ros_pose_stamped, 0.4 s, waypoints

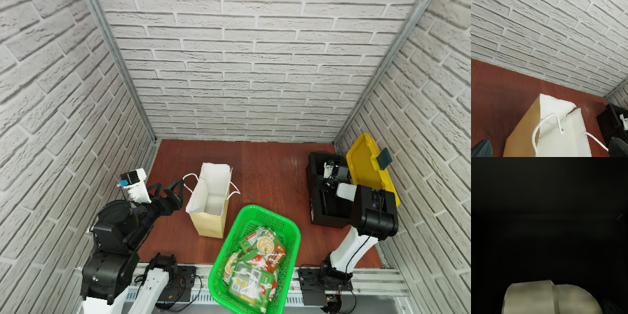R 445 -408 28, 65 -10 -75, -14 -99 2, 61. L 188 255 391, 94 -25 -21, -13 -87 48, 88. Camera -99 60 890, 63 0 -78, 2 -100 2
right_pose: {position: {x: 0.4453, y: -0.4085, z: 0.0281}, orientation: {x: 0.934, y: -0.062, z: 0.351, w: 0.031}}
right_gripper: {position: 0.0608}
left_pose: {position: {x: 0.1878, y: 0.2554, z: 0.3911}, orientation: {x: 0.772, y: 0.095, z: 0.582, w: 0.236}}
left_gripper: {position: 0.0884}

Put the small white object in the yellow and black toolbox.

right_gripper: {position: 0.0760}
left_pose: {position: {x: 0.1878, y: 0.2554, z: 0.3914}, orientation: {x: 0.772, y: 0.095, z: 0.583, w: 0.236}}
